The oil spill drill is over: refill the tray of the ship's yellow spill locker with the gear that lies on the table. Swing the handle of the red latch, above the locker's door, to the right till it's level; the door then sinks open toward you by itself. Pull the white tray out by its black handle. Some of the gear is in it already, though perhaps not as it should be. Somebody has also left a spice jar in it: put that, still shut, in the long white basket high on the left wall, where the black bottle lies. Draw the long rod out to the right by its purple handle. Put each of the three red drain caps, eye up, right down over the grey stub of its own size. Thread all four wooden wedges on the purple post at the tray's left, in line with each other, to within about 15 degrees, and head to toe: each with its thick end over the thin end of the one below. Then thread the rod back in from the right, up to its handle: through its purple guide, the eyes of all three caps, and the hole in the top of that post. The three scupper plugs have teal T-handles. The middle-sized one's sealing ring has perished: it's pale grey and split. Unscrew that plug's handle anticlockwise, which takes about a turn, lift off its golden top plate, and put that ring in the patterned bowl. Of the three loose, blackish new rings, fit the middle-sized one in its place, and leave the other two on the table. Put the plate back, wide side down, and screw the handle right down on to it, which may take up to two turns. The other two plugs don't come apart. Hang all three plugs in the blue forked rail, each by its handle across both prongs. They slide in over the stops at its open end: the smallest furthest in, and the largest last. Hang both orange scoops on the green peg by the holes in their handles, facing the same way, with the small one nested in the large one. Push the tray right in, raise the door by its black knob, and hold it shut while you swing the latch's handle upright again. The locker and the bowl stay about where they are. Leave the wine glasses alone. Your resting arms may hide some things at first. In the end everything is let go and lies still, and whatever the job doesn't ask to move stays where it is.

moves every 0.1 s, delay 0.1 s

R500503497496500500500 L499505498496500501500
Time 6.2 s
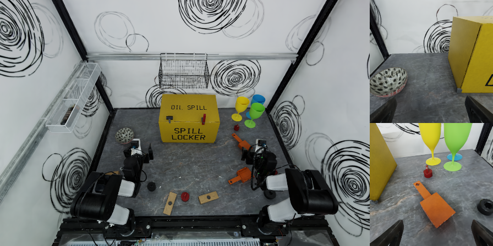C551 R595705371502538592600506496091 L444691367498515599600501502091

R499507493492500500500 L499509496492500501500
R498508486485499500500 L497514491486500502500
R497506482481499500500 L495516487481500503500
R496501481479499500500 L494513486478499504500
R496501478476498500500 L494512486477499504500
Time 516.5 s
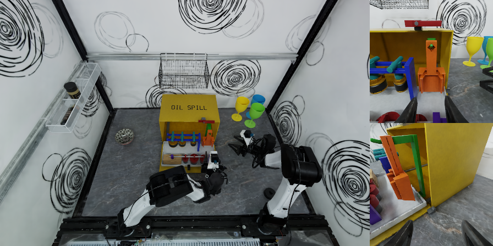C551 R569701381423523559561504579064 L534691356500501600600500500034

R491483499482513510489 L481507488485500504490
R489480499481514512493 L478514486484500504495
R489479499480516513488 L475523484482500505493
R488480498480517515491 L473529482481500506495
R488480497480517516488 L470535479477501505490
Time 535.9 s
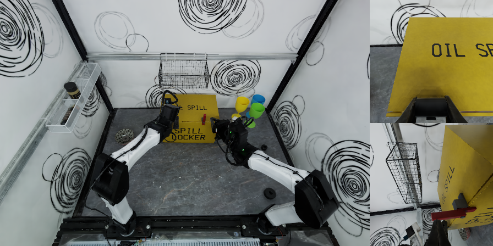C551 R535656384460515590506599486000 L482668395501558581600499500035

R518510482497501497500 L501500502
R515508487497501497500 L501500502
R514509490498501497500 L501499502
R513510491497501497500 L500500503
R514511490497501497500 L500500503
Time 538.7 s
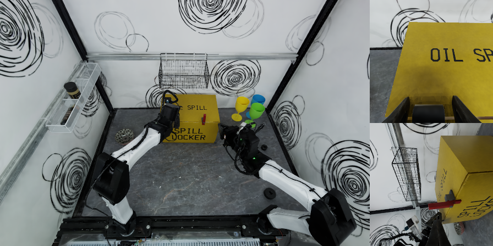C551 R543656375461517590507599484000 L482667397501555583600498500056

L498506495497500501500
L498506495497500501500
L498503492497500501500
L497501488496500501500
L495496478495499502500
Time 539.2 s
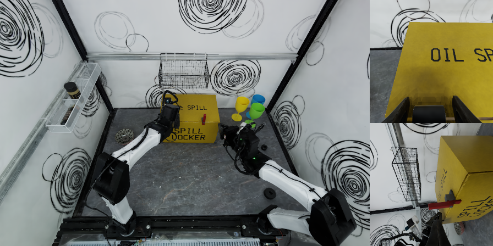C551 R543656375461517590507599484000 L482668396501556583600499500056

L494489469494499502500
L493475459495499502500
L492463453496498501500
L492453452
L493446454499498499500
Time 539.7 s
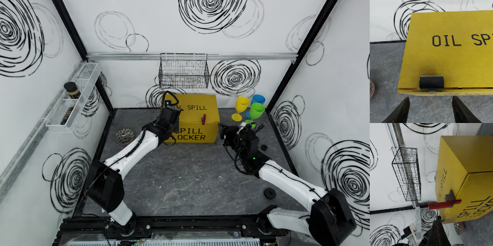C551 R543656375461517590507599484000 L481665387499561579600503499056

L497446466503499497500
L498452476505499496500
L497469485503499497500
L497481491502499498500
L497487493
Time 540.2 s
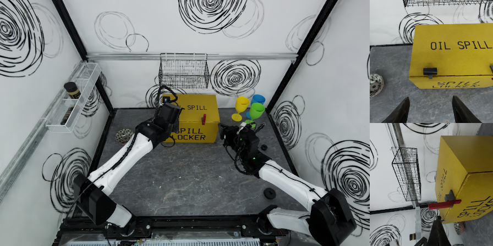C551 R543656375461517590507599484000 L482649376500559581600501499056

L497487494501499498500
L497487494502499497500
L498486495502499497500
L498486496502499497500
L499488497502499498500
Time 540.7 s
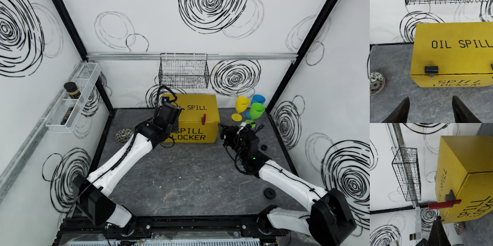C551 R543656375461517590507599484000 L481649375500559581600501499056

L499493498
hold
hold
hold
hold
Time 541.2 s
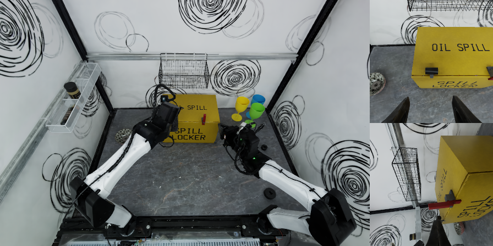C551 R543656375461517590507599484000 L481646375500558582600499500056

hold
R501500498499500500514
R502500495499500499509
R504500490499500499522
R506500485498500499515
R507500483498500499523
R505501485498500499514
